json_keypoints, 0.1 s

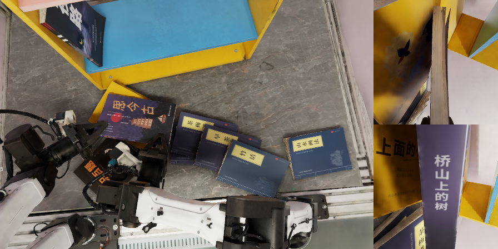R 231 61 98, 86 -23 -45, 44 -12 89, 12. L 278 218 96, 51 -80 -33, 41 -11 91, 12. Camera 142 -7 756, 18 -1 -98, -9 -100 0
{"right": {"points": [127.6, 89.1, 152.7, 223.8, 63.0, 83.9, 237.9, 59.2, 112.6]}, "left": {"points": [217.1, 313.5, 135.5, 284.7, 216.2, 110.6, 271.6, 219.7, 81.7]}}

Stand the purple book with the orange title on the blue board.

{"right": {"points": [126.2, 88.7, 150.9, 223.9, 61.8, 85.9, 233.1, 59.7, 103.6]}, "left": {"points": [218.9, 312.3, 133.8, 284.3, 216.3, 102.3, 275.8, 218.4, 84.4]}}
